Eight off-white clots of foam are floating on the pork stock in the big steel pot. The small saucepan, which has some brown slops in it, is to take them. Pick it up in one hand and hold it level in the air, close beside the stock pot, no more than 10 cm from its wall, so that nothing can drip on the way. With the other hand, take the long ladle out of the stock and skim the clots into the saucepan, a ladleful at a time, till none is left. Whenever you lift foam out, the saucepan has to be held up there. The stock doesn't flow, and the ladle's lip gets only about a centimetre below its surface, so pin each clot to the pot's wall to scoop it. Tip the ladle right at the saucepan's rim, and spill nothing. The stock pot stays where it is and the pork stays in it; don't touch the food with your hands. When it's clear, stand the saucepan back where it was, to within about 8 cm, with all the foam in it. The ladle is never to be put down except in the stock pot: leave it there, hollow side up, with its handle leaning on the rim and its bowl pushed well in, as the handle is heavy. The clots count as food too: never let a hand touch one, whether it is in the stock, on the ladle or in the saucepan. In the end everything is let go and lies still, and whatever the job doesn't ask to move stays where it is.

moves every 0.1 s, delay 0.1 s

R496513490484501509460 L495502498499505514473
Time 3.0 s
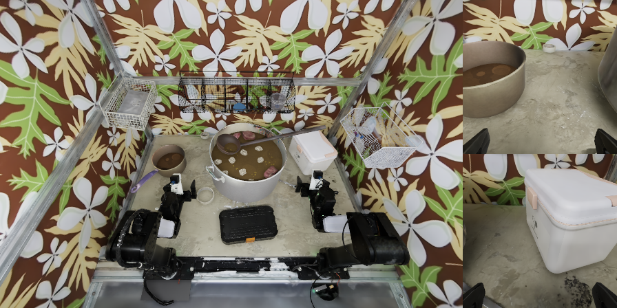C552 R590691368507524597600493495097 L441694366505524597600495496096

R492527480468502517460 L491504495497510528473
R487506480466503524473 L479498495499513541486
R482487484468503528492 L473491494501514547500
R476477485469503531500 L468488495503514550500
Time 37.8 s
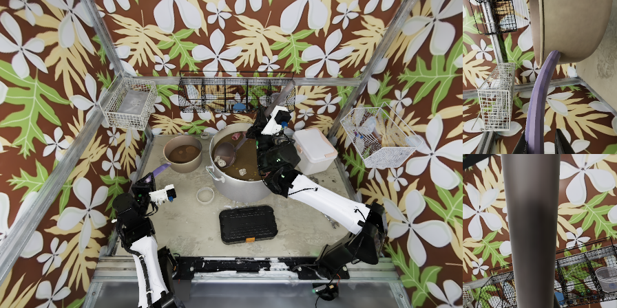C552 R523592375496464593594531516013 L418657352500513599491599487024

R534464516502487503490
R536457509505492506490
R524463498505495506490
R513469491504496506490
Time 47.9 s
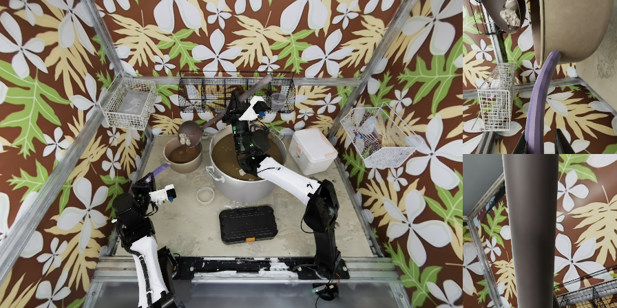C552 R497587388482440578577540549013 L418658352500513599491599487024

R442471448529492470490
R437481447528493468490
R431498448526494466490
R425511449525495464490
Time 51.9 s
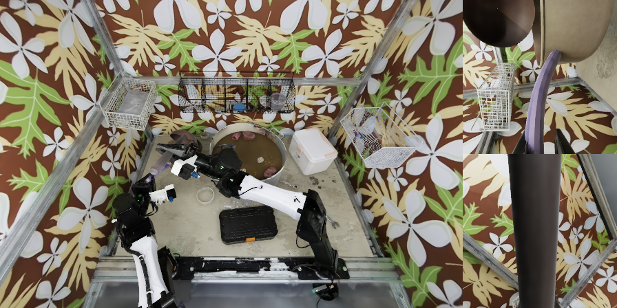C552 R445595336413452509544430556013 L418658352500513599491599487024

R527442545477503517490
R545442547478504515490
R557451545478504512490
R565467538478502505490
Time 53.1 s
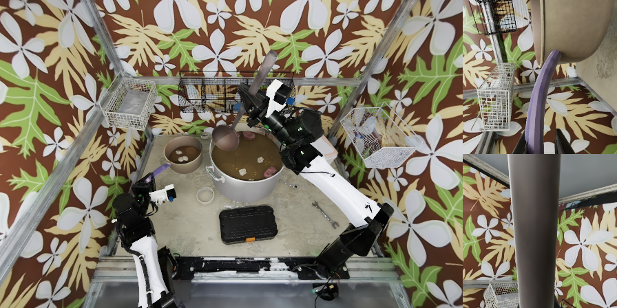C552 R505566362428447545563478575013 L418658352500513599491599487024

R562536519488500501490
R539523509493499501490
R519506499498497502490
R504490489502496503490
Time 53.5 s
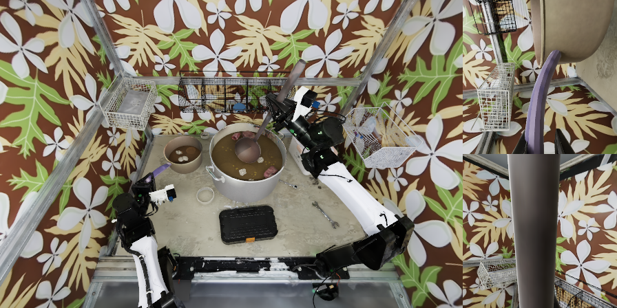C552 R524580371430456556567488574013 L418658352500513599491599487024

R502486486503496503490
R502487488503497503490
R502488489502497503490
R502489490502498502490
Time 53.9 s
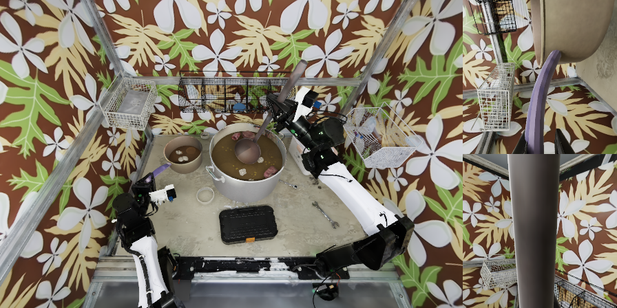C552 R524579370429455554565489575013 L418658352500513599491599487024

R502491492
R501495496
R500498499
hold
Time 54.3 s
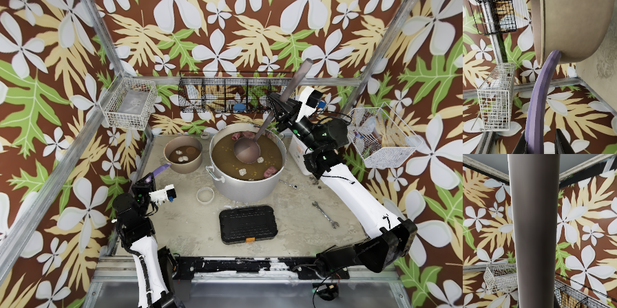C552 R525576367429453552564488576013 L418658352500513599491599487024

R500500502
R500500502
R500500502
R500500502
R500500502
R500501502
R500502503
R499503503
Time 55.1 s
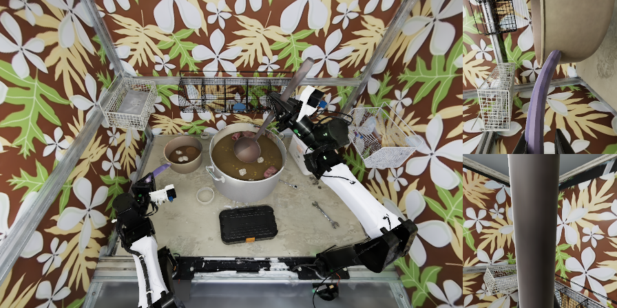C552 R525576367429452552564488576013 L418658352500513599491599487024

R499503503
R500502502
R500502502
R500501502
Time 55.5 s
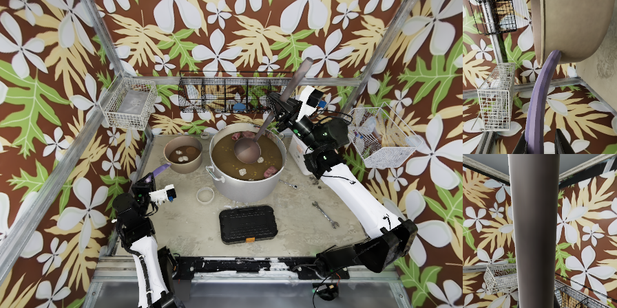C552 R525576367429453552564488576013 L418658352500513599491599487024

R500501502
R500501502
R504509496504501500490
R508517490507501500490
R504529485507501499490
R498534479507501497490
R497528483505501497490
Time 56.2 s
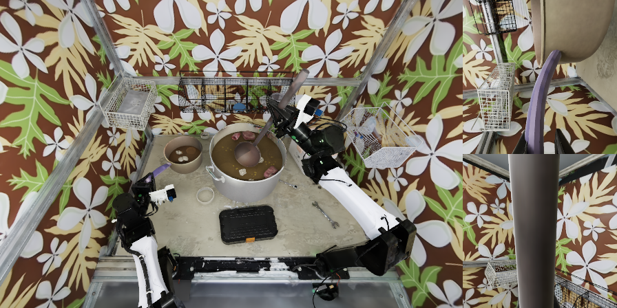C552 R525584366428454552564487576013 L418658352500513599491599487024

R498523489502500498490
R496520495
R494519499496501498490
R487518493495503497490
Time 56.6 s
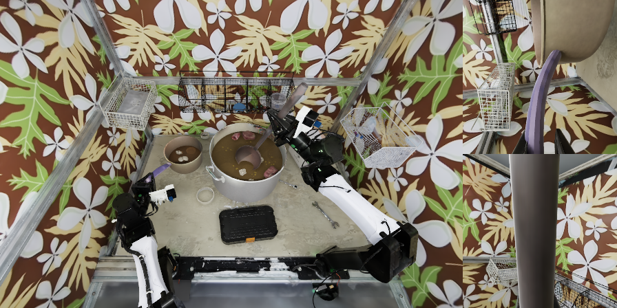C552 R525587362428451550564484575013 L418658352500513599491599487024

R482517487495503497490
R479514481495503497490
R479510480496503498490
R484510479498504500490
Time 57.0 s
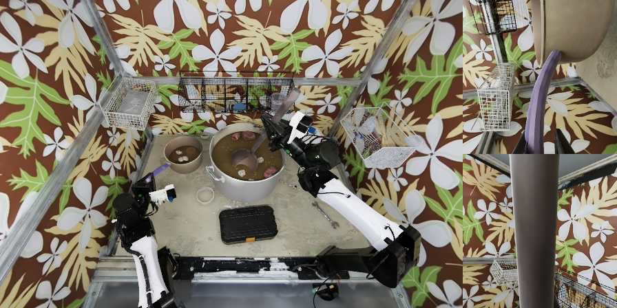C552 R519587356428452550564483575013 L418658352500513599491599487024

R489511476500505502490
R493512474500505503490
R492514474499503502490
R490514478497500501490
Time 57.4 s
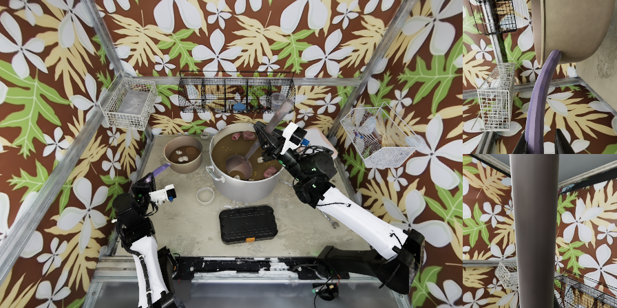C552 R514587347430450551565484574013 L418658352500513599491599487024

R490515483495497500490
R490515488492493501490
R489516489490489502490
R492516496487488504490
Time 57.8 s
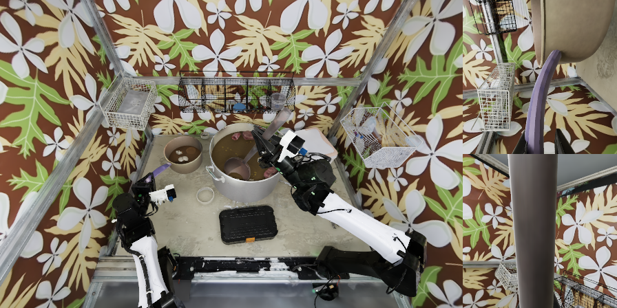C552 R512587343431449551567484573013 L418658352500513599491599487024

R496517503485488504490
R508518526479490506490
R519519547472490510490
R525522562469491512490
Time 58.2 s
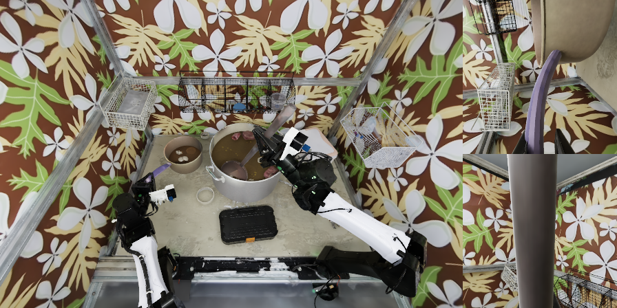C552 R515588346433449553565493576013 L418658352500513599491599487024

R526526567468492512490
R517524550478496507490
R509521534487500501490
R485510488505502491490
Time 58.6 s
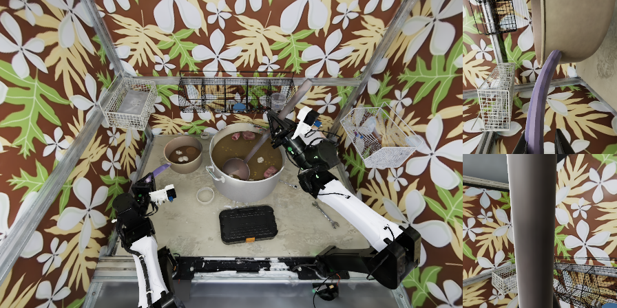C552 R526590365440454565566519573013 L418658352500513599491599487024

R466501453519503484490
R453503428523499482490
R451509419521494484490
R478516468502492495490
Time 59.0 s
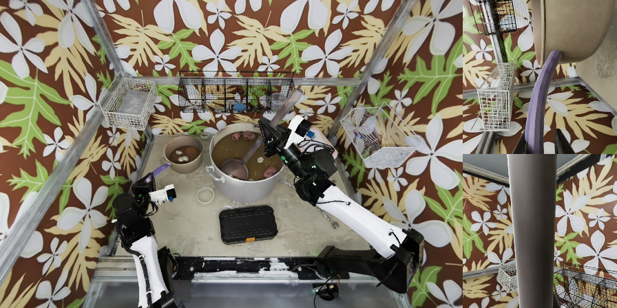C552 R516587350434450556565498576013 L418658352500513599491599487024

R500519516483490504490
R518522549473492509490
R523523560470492511490
R516524551474492509490
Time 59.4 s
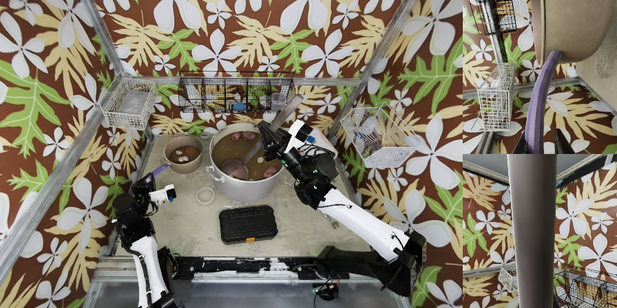C552 R519588352435450558566502575013 L418658352500513599491599487024

R510525541478493507490
R511520537480494506490
R513515539480495507490
R515508539483496506490
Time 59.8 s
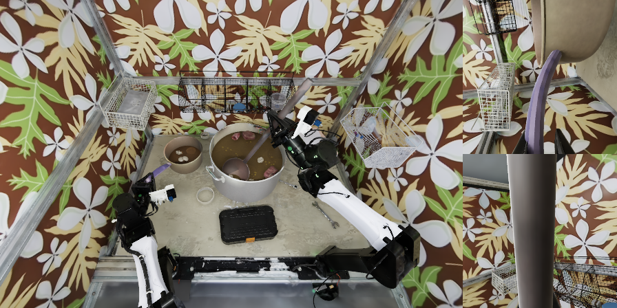C552 R527591366440454566565520573013 L418658352500513599491599487024

R517500535488497505490
R514485521499498501490
R512472509509500498490
R510469502512500497490
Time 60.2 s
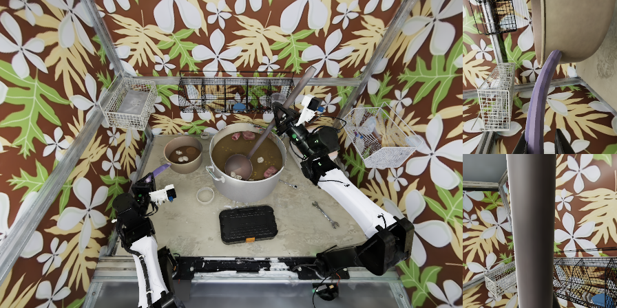C552 R532590377442459570565529570013 L418658352500513599491599487024

R509471499512501497490
R506483500508501498490
R503493501505500498490
R500500502503500498490
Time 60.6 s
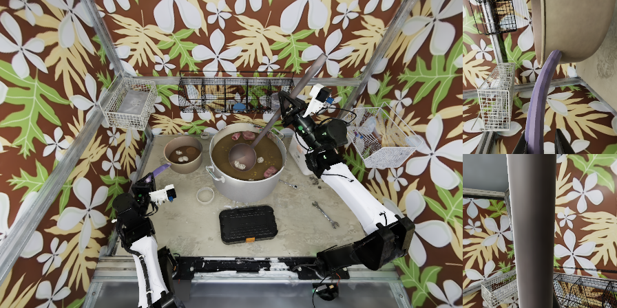C552 R535581377442453567566521572013 L418658352500513599491599487024

R500502502
R501500502
R502499501
R502499501
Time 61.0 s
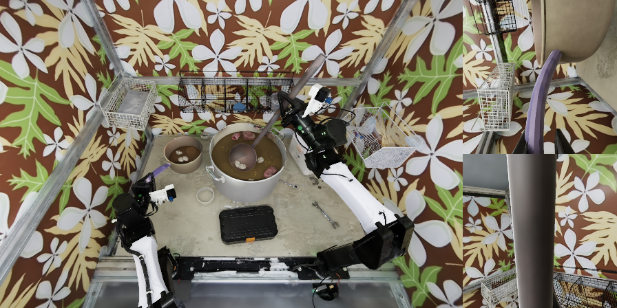C552 R534581378441454566566520572013 L418658352500513599491599487024

R502499500
hold
hold
hold
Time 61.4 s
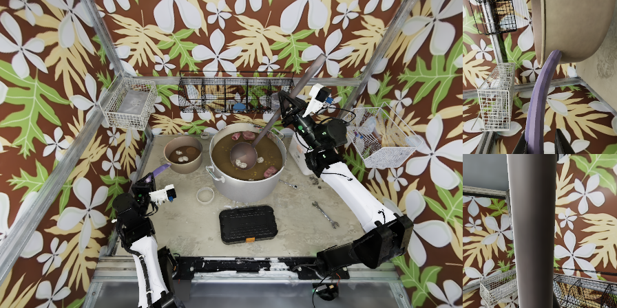C552 R535581378441453566566518573013 L418658352500513599491599487024

hold
hold
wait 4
R488502498500490495490
R475502496500480490490
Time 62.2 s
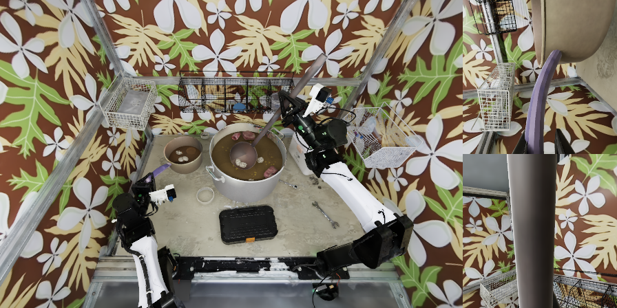C552 R535581378441452565566518573013 L418658352500513599491599487024

R465499494503471486490
R460497491503465483490
R460498485504463482490
R462499479505463482490
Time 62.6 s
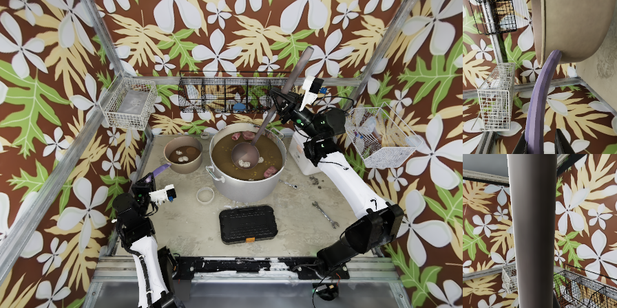C552 R526578377421457545547505588013 L418658352500513599491599487024

R466502472507466482490
R470504468510468482490
R474513462511475485490
R477522458512481488490
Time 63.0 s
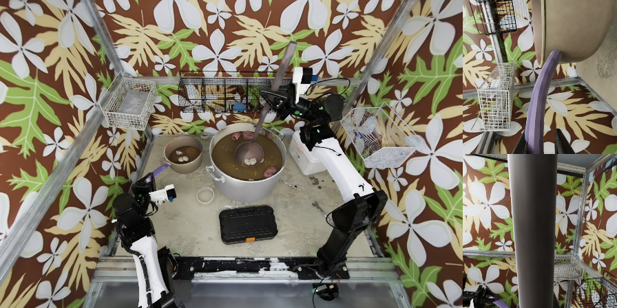C552 R518576371406468511516487598013 L418658352500513599491599487024

R478530460507488491490
R481532463504494493490
R489527474499497495490
R494523485495499496490
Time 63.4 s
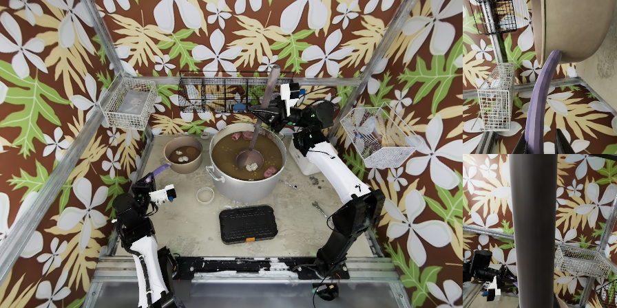C552 R512586361403477496501478598013 L418658352500513599491599487024

R489527497489499493490
R483530502483499489490
R475530496483498486490
R469529488484497484490
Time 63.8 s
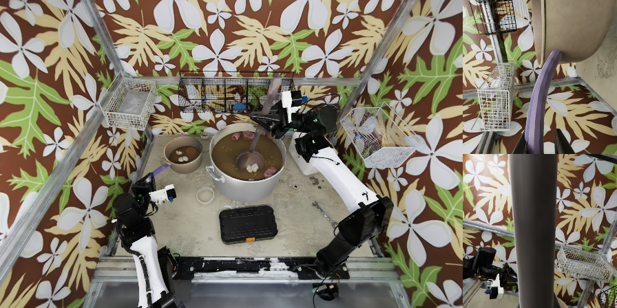C552 R511586355403478495501473596013 L418658352500513599491599487024

R474522482484497486490
R481516478483497489490
R488515480481498491490
R492514482481498492490
